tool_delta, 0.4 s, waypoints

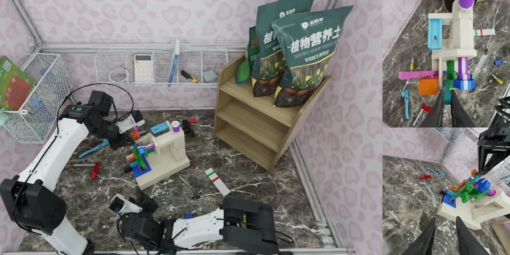R -202 735 306, -47 29 83, 66 -51 55, 36. L -229 652 482, 43 87 26, 50 1 -86, 10. Camera 879, -1 77 64, 100 1 0

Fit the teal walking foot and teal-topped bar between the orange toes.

R500500500500500500499 L502500493500500500490
